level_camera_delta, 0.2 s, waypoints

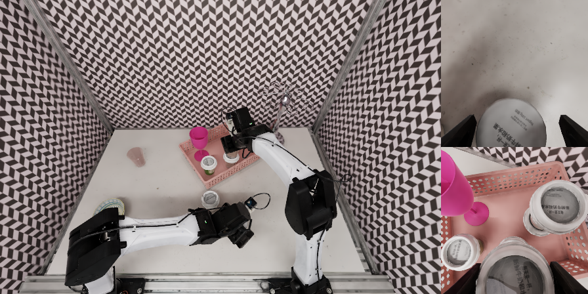R 45 621 536, -24 79 56, 92 0 39, 72. L 65 726 243, 47 80 37, 62 0 -78, 87. Camera 793, -1 77 64, 100 1 0

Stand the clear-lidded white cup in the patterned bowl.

R495518505498500499497 L496512501498502502501
